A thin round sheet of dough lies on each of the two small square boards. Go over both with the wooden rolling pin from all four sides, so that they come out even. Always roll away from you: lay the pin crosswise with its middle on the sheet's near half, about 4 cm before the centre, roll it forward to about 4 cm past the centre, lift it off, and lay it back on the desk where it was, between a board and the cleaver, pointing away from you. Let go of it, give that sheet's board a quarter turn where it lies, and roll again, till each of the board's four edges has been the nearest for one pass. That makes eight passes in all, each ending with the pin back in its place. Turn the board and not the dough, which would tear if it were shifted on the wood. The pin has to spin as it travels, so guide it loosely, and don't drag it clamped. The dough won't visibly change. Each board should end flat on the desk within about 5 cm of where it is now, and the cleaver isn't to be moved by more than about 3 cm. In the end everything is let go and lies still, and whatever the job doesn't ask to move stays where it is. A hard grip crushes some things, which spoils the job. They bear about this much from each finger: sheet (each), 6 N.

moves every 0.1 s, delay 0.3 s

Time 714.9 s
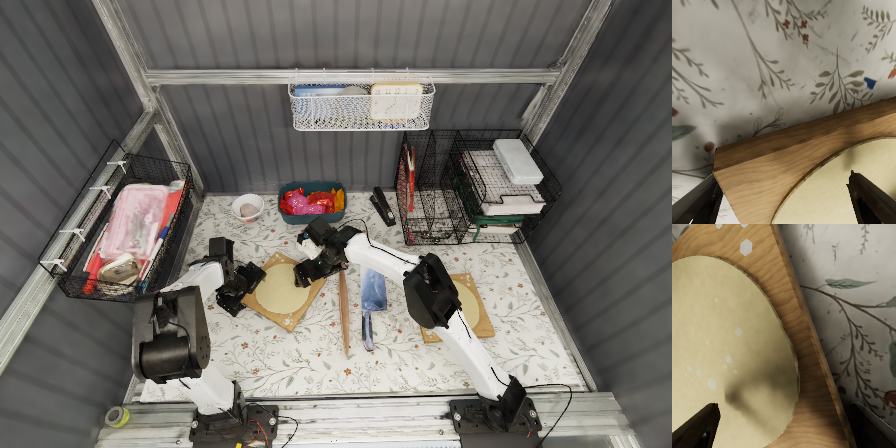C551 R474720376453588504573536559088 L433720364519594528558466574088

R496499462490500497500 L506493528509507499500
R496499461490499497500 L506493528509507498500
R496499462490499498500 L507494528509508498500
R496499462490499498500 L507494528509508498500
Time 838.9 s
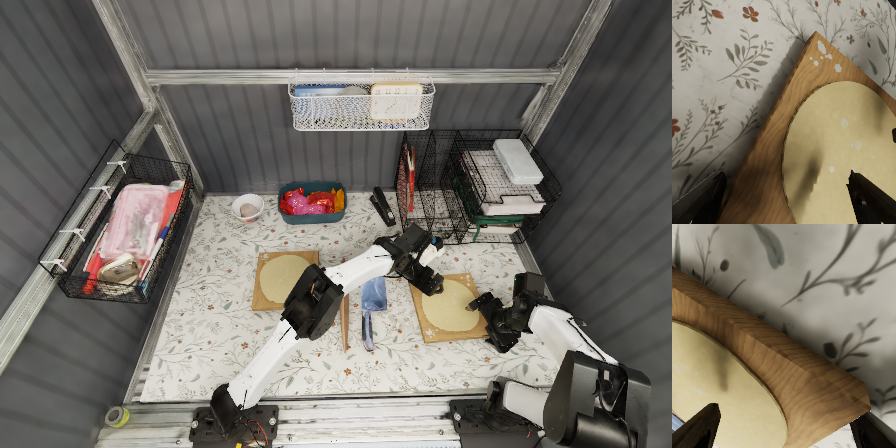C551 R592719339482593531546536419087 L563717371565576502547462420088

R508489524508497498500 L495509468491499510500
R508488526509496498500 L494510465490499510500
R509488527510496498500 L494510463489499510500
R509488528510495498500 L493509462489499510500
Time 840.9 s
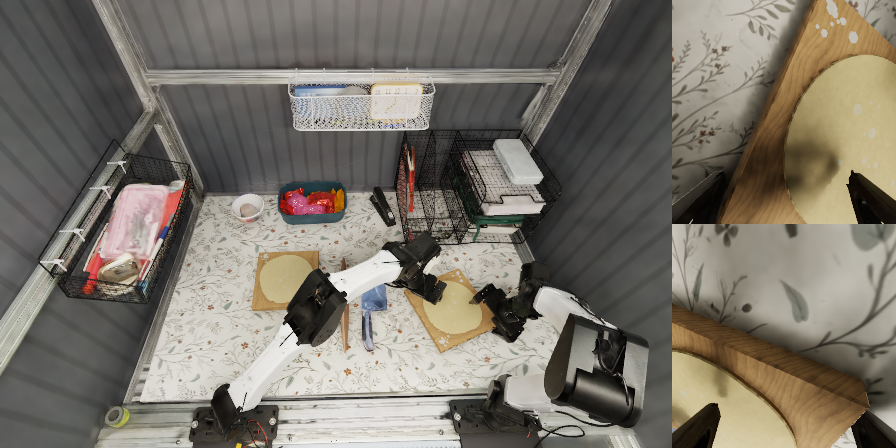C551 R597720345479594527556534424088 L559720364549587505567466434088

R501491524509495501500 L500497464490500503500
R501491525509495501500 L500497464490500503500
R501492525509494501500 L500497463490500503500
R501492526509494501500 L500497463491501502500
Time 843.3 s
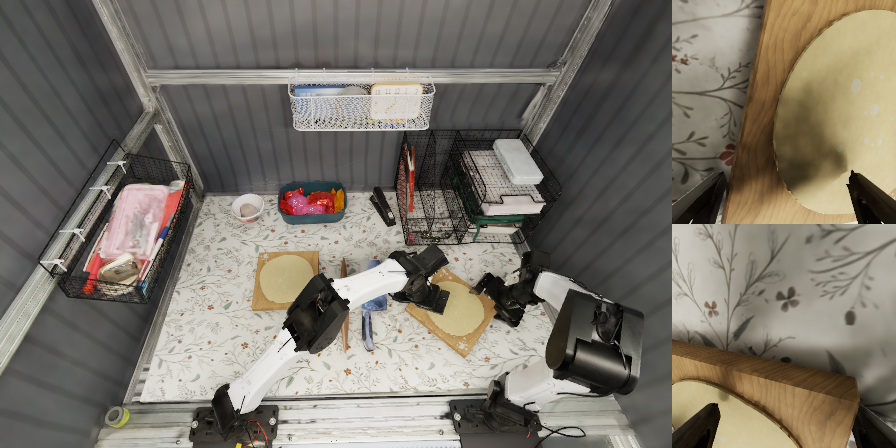C551 R601720354479594528567535435088 L558720354542591503580465451088

R500494505501498502500 L487495496497503503500
R501494505 L486495498497502503500
R501494505 L488495497498502503500
R500495504 L490494498499501502500
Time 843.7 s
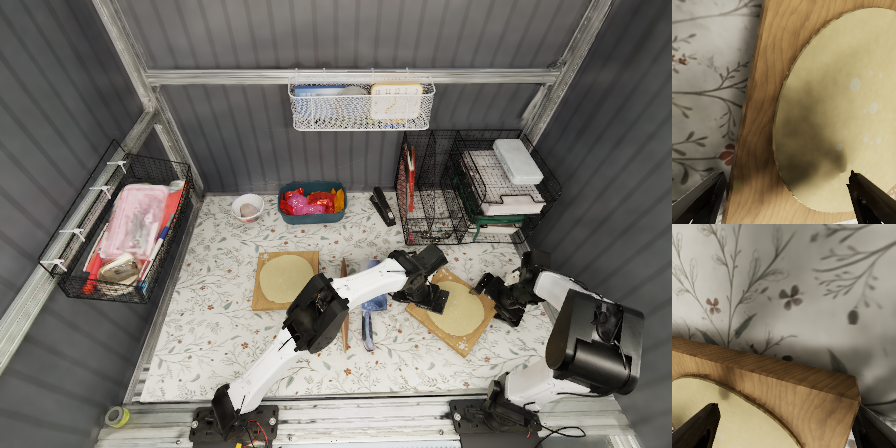C551 R601720354478594528569535436088 L558720354543590502579464450088

R500496504 L490495499
R500496504 L490495499
R500496504 L490495499
R500497504 L490495499
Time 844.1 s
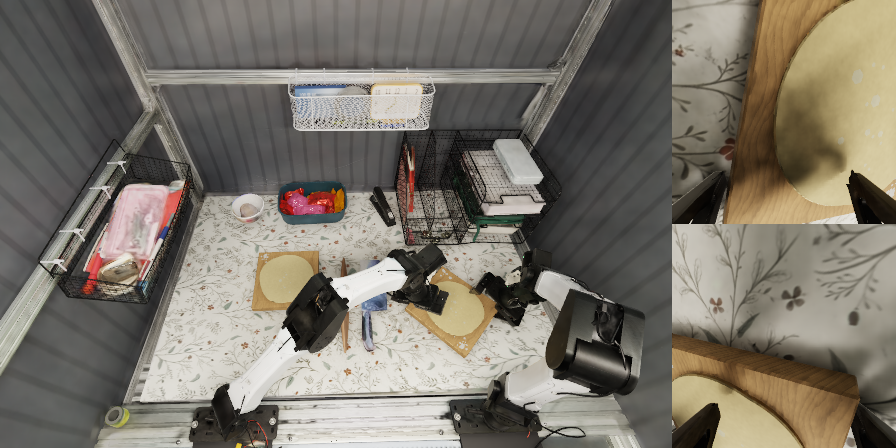C551 R601719354478593528569535437088 L557720353542591500578463450088

R500498504 L491495499
R500499503 L492495500
R500499503 L495495501
R500499503 L498494502
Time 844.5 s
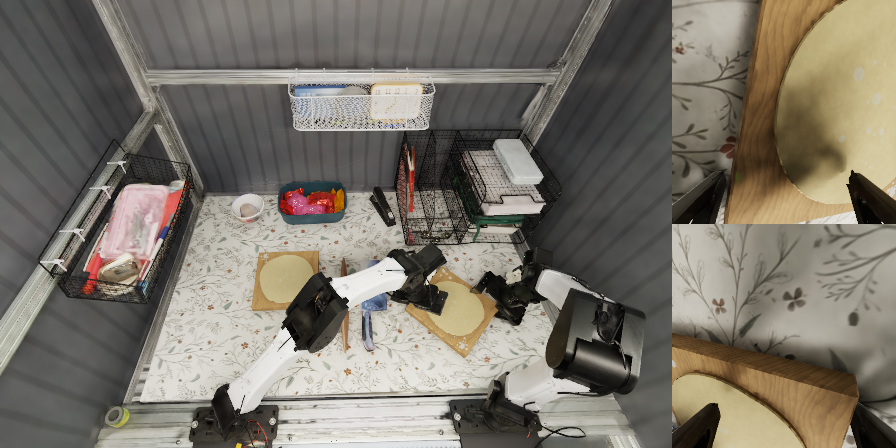C551 R601719355477593528569536437088 L556720353542591499578464450088

R500499503 L501494502
R500499503 L503494503
R500499503 L504495503
R500499503 L504496503
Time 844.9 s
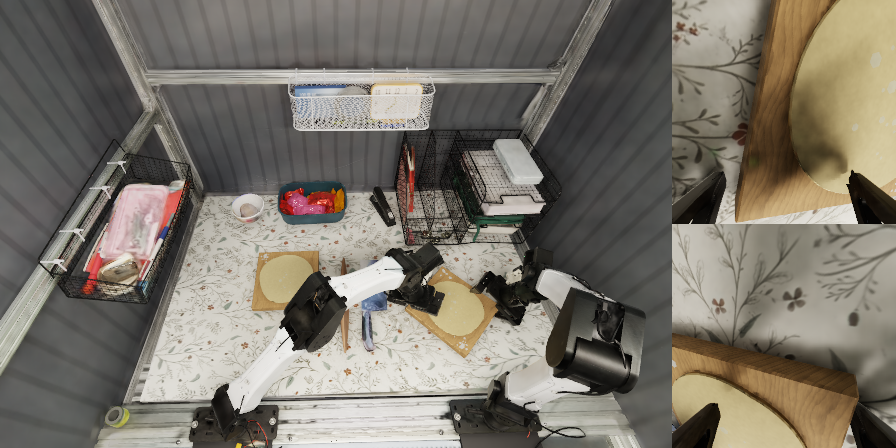C551 R601719355477593528569536437088 L554720352539592497579465450088

R500499502 L504497503
L504497502
L504497502
L504497502
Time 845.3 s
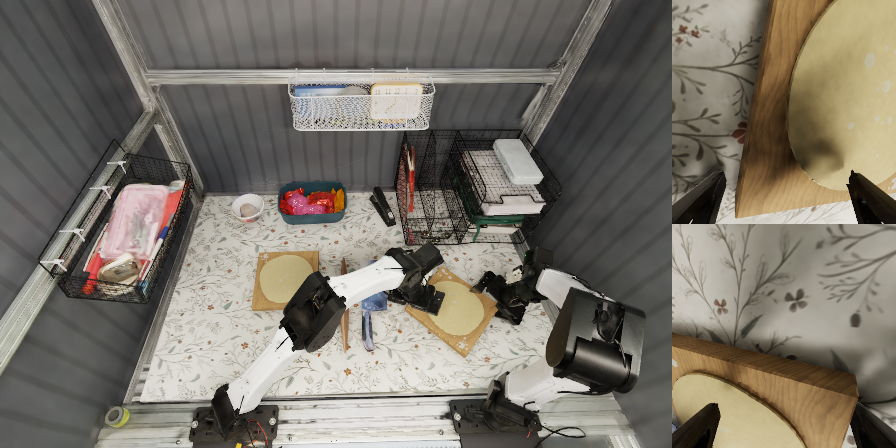C551 R601719355476593528569536437088 L554720352540592498579465450088

L503498501
L503498501
L502498501
L502498500
L501499500
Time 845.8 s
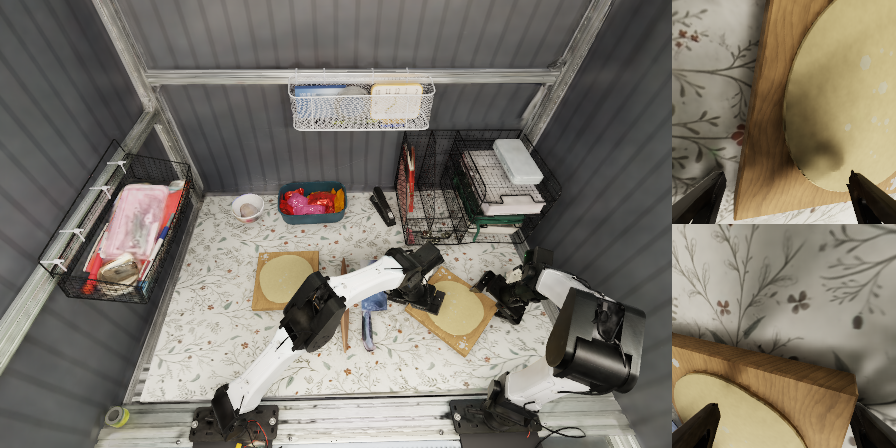C551 R601718355476593529569537437088 L554720353540592498579464450088

hold
hold
hold
R499501502 L503501497500501500500
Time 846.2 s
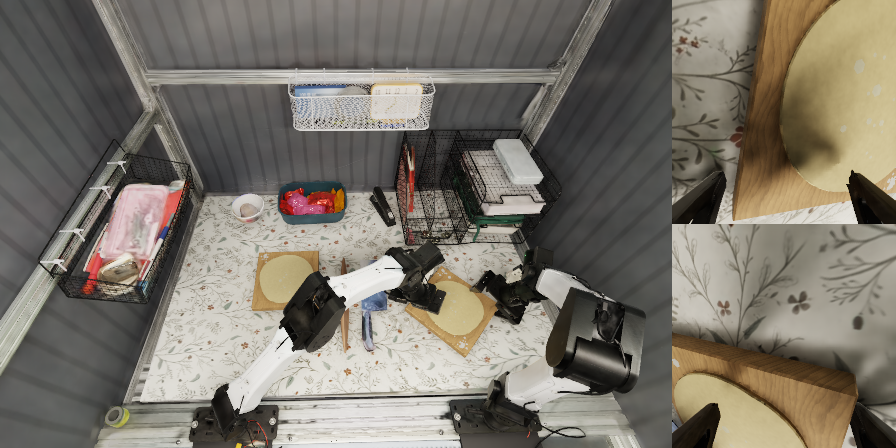C551 R601718355476593529569537437088 L555719353541591499579464450088

R498501504501501500500 L506501495500502499500
R497501506 L509502494
R497502507 L510504491500502498500
R496503506501501500500 L510506490
R496503508501500501500 L507509488
R495504509501499501500 L507510486497500500500
R494504511502498501500 L508510482496499500500
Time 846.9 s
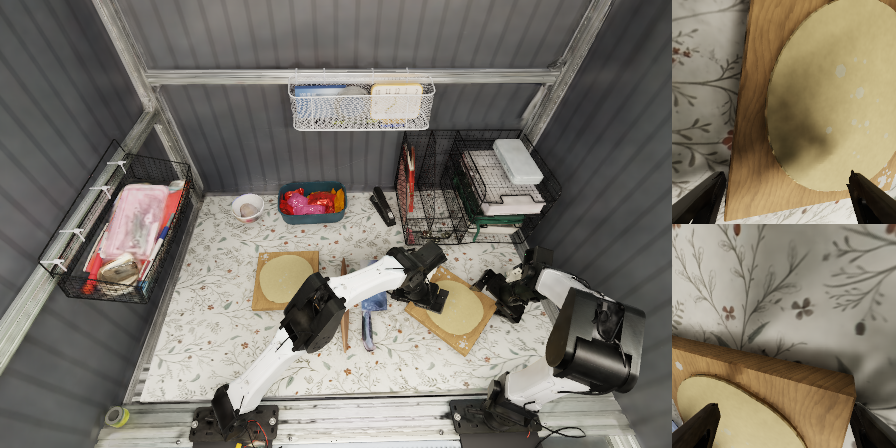C551 R601718357477592530568538437088 L556717353542591500578464449088

R493504512502497501500 L509510479495498499500
R491503512503497502500 L510510477495498499500
R490502513503496502500 L512510474494498498500
R489501512503496502500 L512510473493498498500
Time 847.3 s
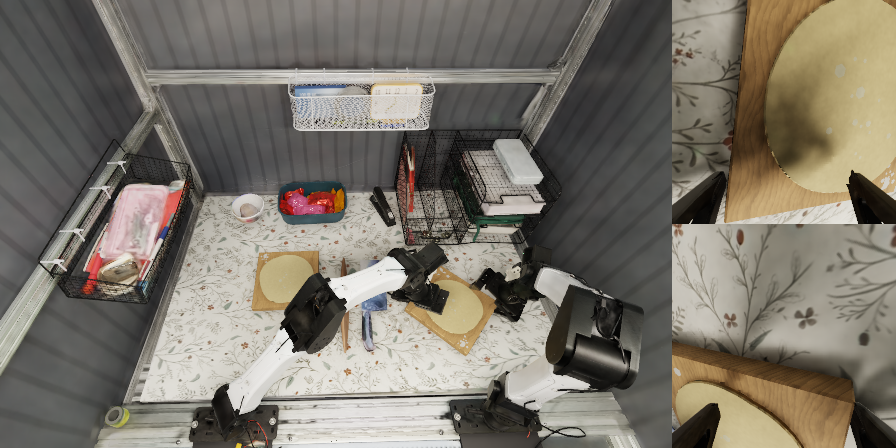C551 R602719358478593531569537438088 L556718353542591502579465449088

R489501511502495503500 L512509472493498498500
R488501509501495503500 L513508473492499498500
R488501507500495503500 L513507473492499498500
R487502505500495503500 L513506474493499497500
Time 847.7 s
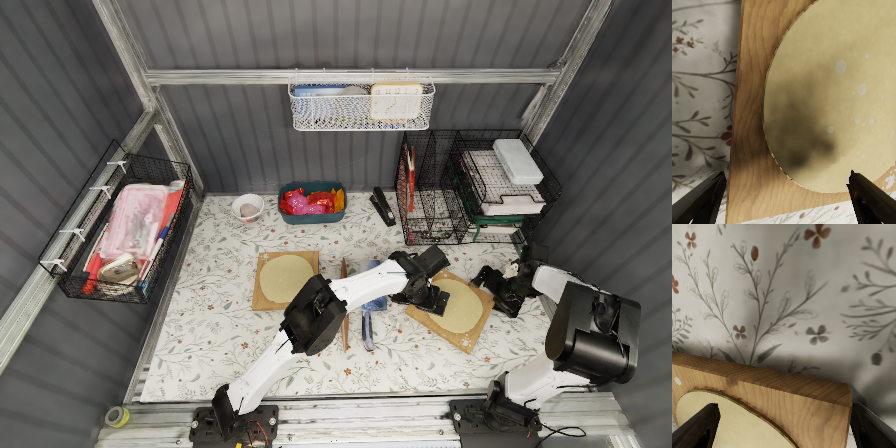C551 R602719361479592533571538440088 L557718352540591504581466452088

R486502503499496503500 L513506474493498497500
R486503502499496503500 L513506474493498497500
R486503502498496503500 L513506474493498497500
R486504501498496503500 L513504475493498496500
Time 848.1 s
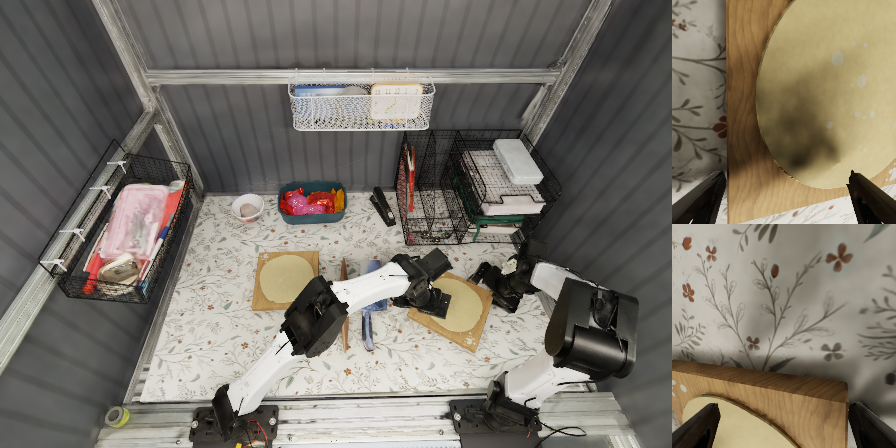C551 R602719365479591535573538443088 L557719350540592504583466456088

R485504501497495504500 L513504475494498496500
R485505500497495504500 L514504476494498496500
R485505499497495504500 L514503477494497496500
R485506498497496503500 L514503478495497496500
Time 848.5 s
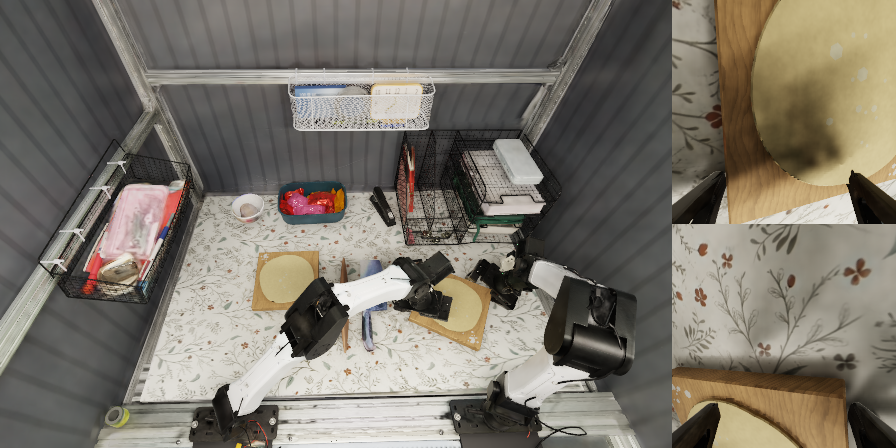C551 R601719367479591536575539446088 L557719347539592504585466460088

R484506498497496503500 L513503479495497496500
R484506498497496503500 L514503479495497496500
R484506498496496503500 L514503480496497496500
R484507498496496504500 L514503481496497495500
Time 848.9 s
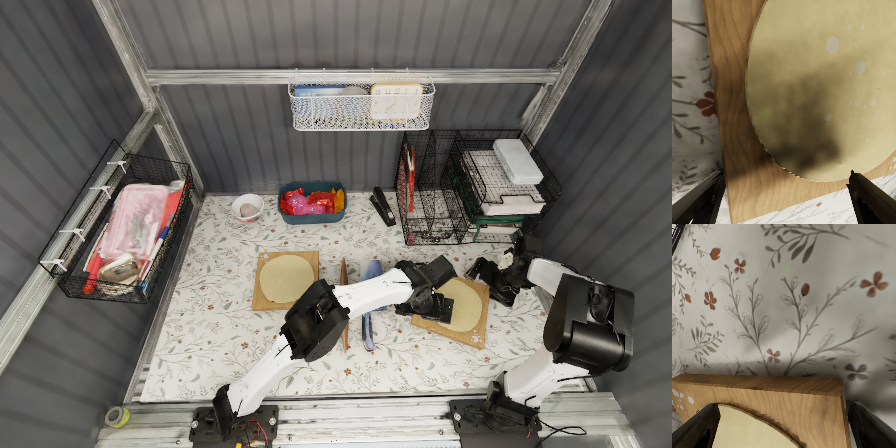C551 R600718369478590537576539449088 L558719345539592505587465464088

R483507497496496504500 L514503481496498495500
R483507497496496504500 L514502482496498495500
R483507497496495503500 L514502483497497495500
R483507497496495503500 L514502483497497495500
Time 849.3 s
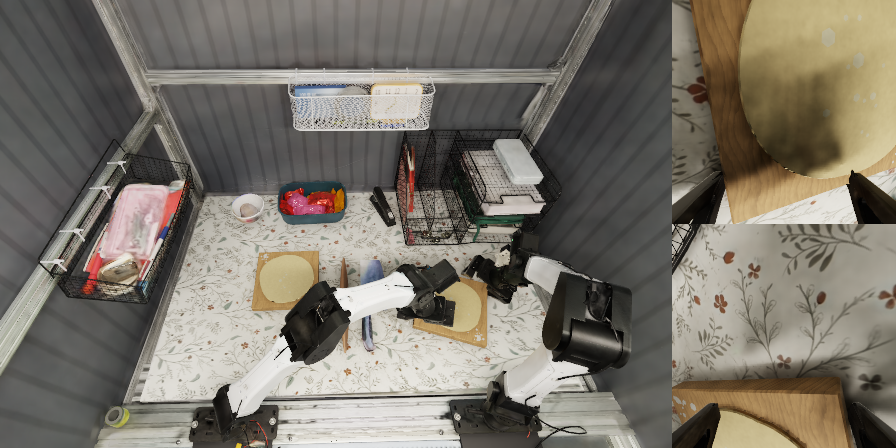C551 R599718371478590537578539451088 L559719343538592506588465468088

R483507496496495503500 L515502484498497495500
R483507496496496504500 L515502484498497495500
R482507496495496504500 L515501485498497495500
R482508496495496503500 L515501485499497495500
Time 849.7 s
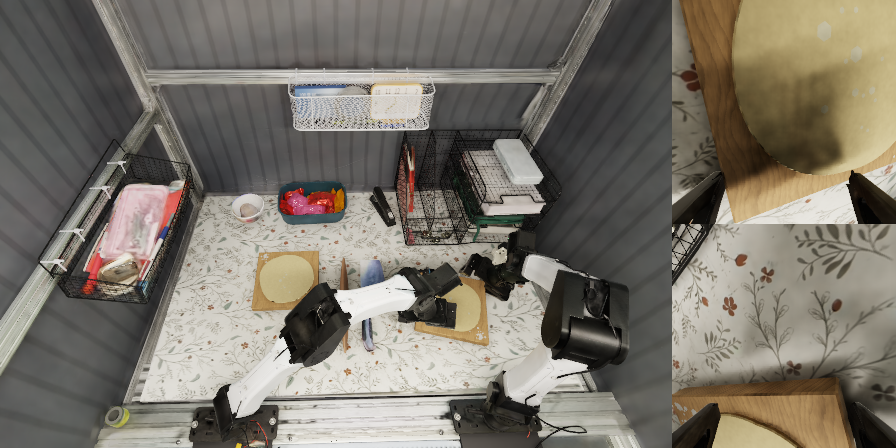C551 R598718373478590538580539454088 L559719341538592507589465471088

R481508495496496503500 L516501486499497494500
R481508494495496503500 L515501487500497494500
R482509493495496504500 L516500488500496494500
R482509493495496504500 L516500488500496494500
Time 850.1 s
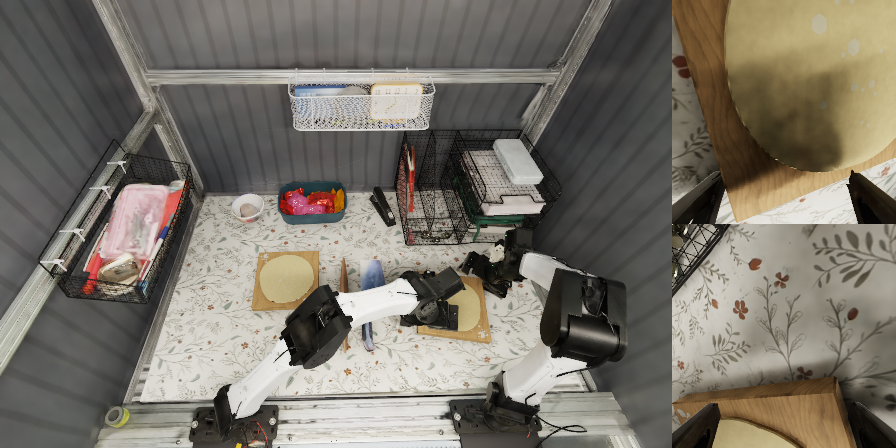C551 R597718375478590539581539457088 L560719339538592508590465474088

R482510493495496504500 L516499489501496494500
R481510493495496503500 L516500490501496494500
R480510493495495503500 L516499490502496494500
R480510492495496503500 L516499490502496493500
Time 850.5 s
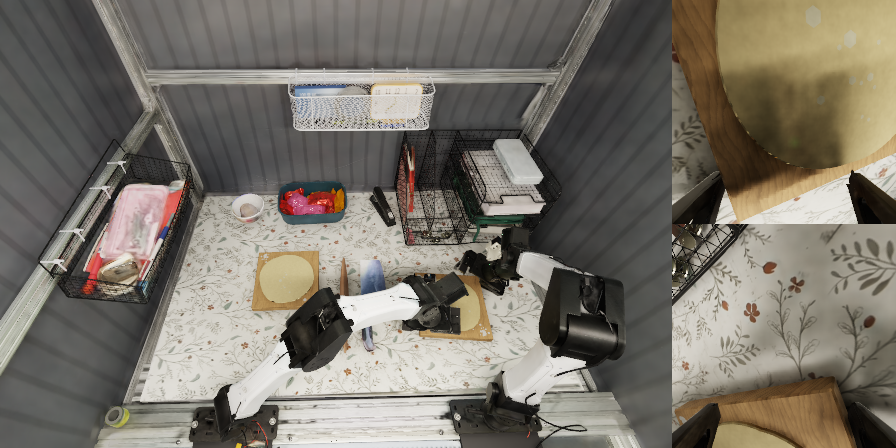C551 R595718376478589540583539460088 L561719338538592511591465478088

R481510492494496504500 L517499491503495493500
R486508490494497503500 L512498494500497494500
R491507489493498503500 L507498497497499496500
R495506488493499502500 L502498499495500497500
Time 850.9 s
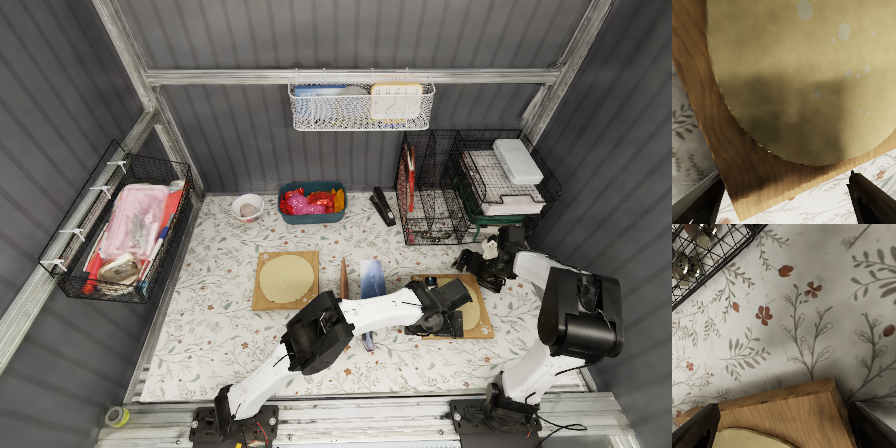C551 R593718378478588541584539463088 L562719336537592514592466480088

R498505488493499502500 L499498500493501498500
R500503488493499501500 L497498498492502498500
R502503488493500501500 L494498499492502500500
R503502488493500500500 L492499499493502501500
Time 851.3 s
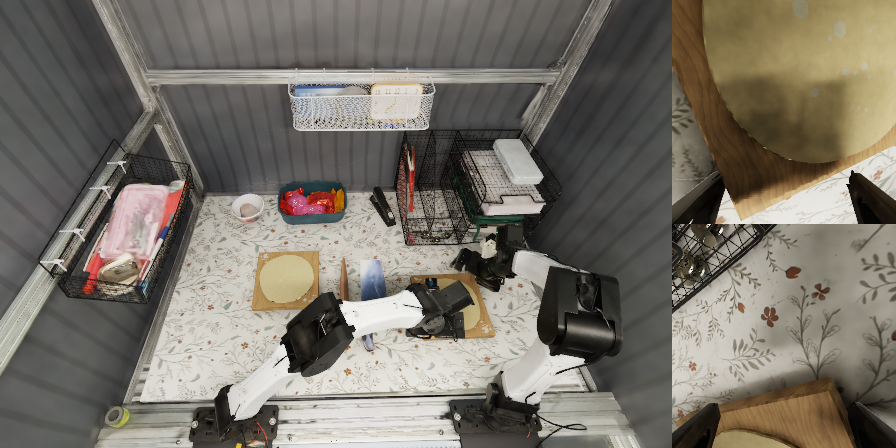C551 R593718379477588541585539464088 L562719335538591514592465481088

R505503489494501500500 L490499499493502502500
R506503489494501499500 L488502499494502504500
R506504489494502499500 L489503498495502503500
R505504490494502499500 L492503498496501503500
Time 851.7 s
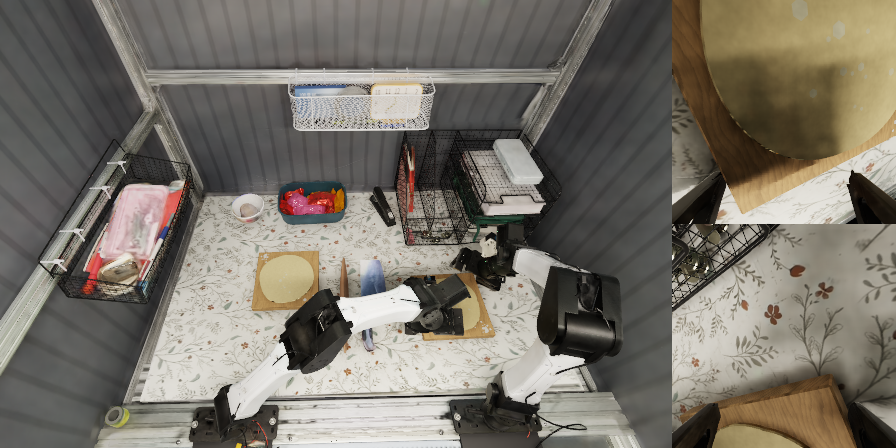C551 R593717378476589540585539465088 L562718335540591508591462483088

R504504490495502499500 L493505497497501503500
R504504491495502499500 L493504497497501503500
R504505490495502499500 L494504498498501502500
R504505490495502499500 L495504498498500502500
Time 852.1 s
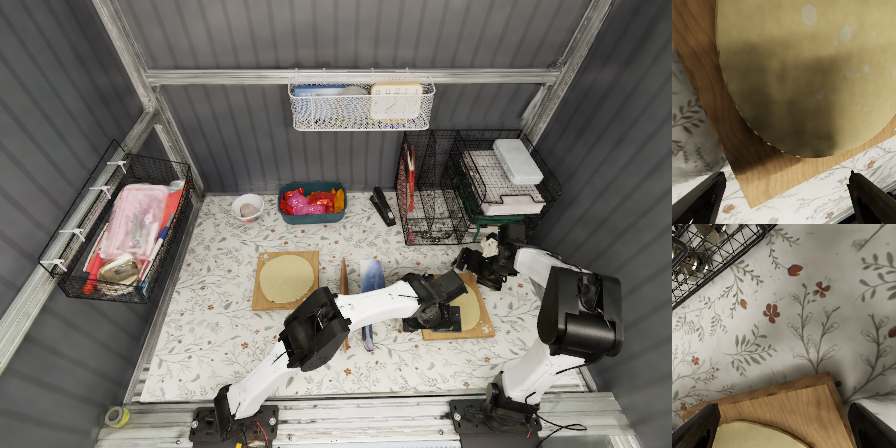C551 R593716378476589539585539465088 L561717336539592506591463483088

R504504492496501499500 L495504499
R504503494497501499500 L496504499
R503503496 L497503499
R502502498 L498503499
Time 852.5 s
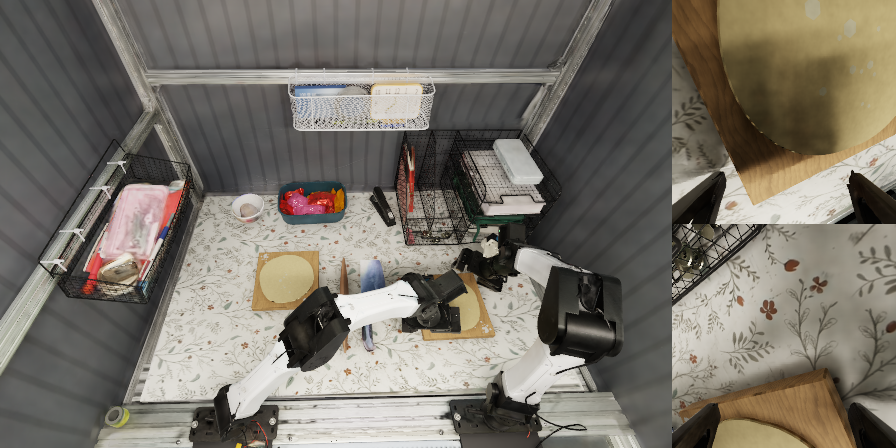C551 R593717377476589537585538464088 L560717336538592505591463482088

L498503499
L499503499
L499503499
L499503499
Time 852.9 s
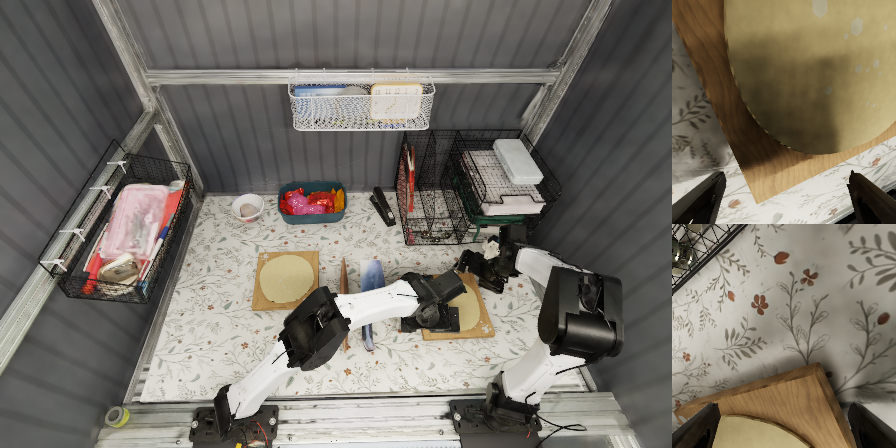C551 R594717376476590536585537462088 L559718336538593504592464483088

L499503499
hold
hold
hold
hold
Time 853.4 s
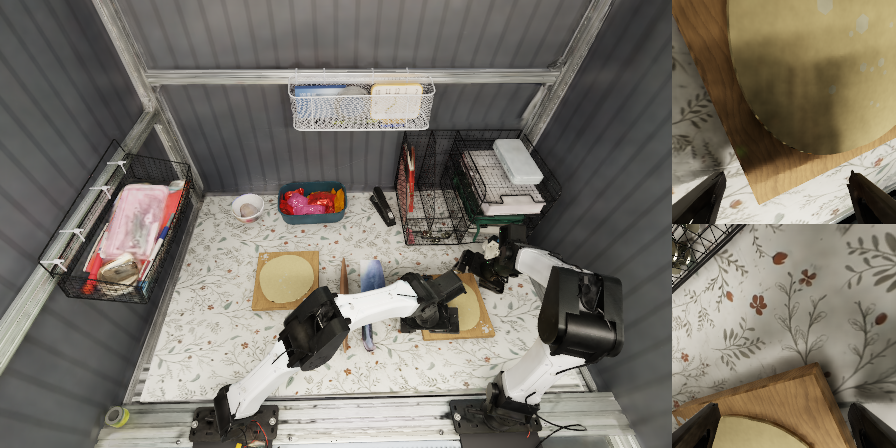C551 R594717376477591536585537462088 L559718335537593504592464483088

hold
R500497500 L501494500
R500493500 L501489500
R493484498499499499500 L492477501501501501500
R486474498499498498500 L484465502502503501500
R477471498499497497500 L472461504503504502500
R469472497499497497500 L462464506504506502500
R466479494498497497500 L453476506505507505500
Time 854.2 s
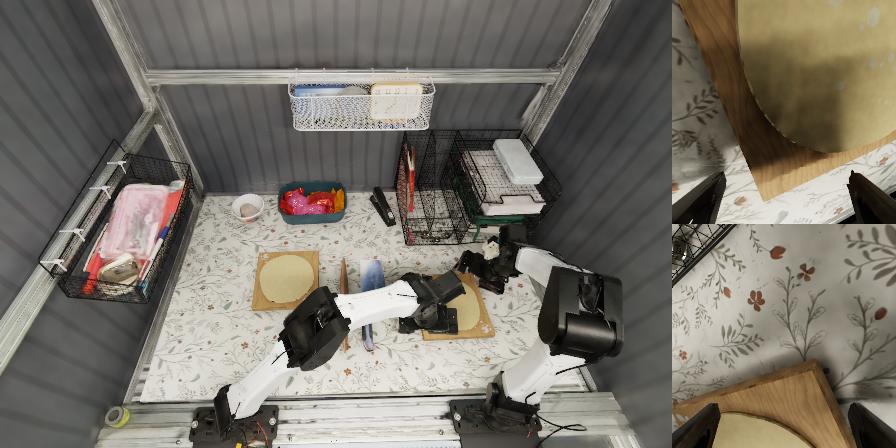C551 R594717375477591534585536462088 L557718335535594503592466483088

R477486493497499498500 L464491503503506506500
R478490494497500498500 L466499503504507507500
R476490495498500497500 L463502503505508507500
R469490495498499496500 L454501505506508507500
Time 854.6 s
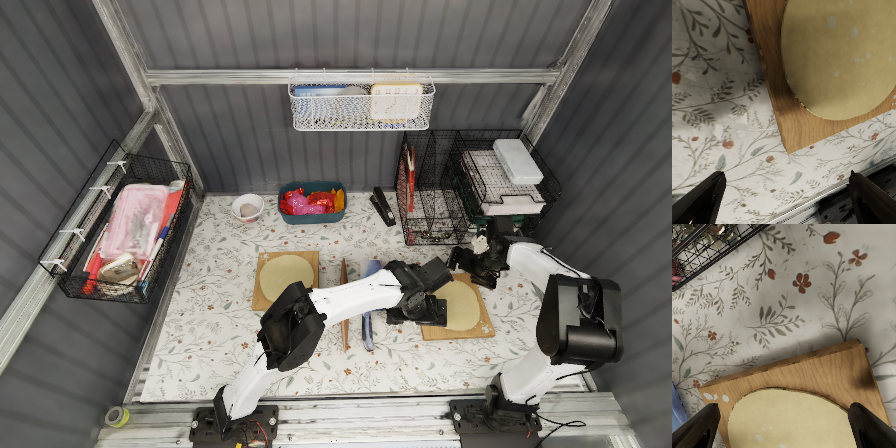C551 R584711374477592531589533468088 L547706336535593504592466479088

R475489497 L466495508506507504500
R477488498500500497490 L469492510507507503500
R476489498500500497490 L467495509507508503500
R470489497499499496495 L457499507507509506500
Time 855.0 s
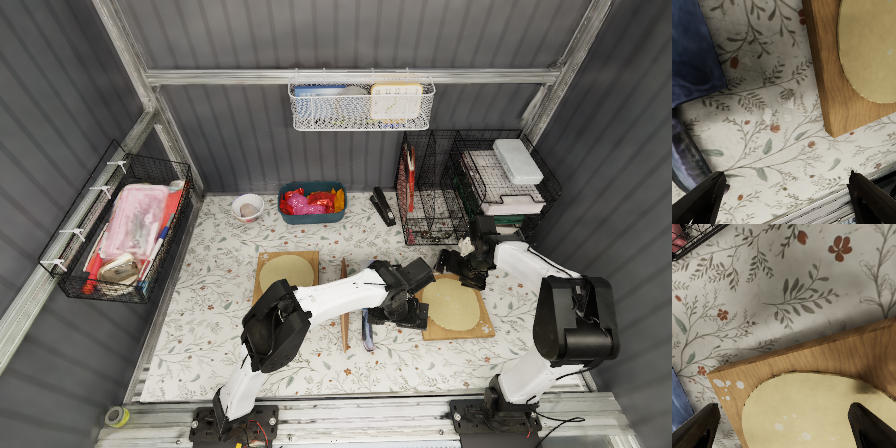C551 R576711372479594525591528470088 L534708336528596503593473474088

R475490497 L467498508506507504500
R476492497498500498491 L468497509507507504500
R476496495497501497491 L466498508507508505500
R471497495497500496495 L457500507507509506500
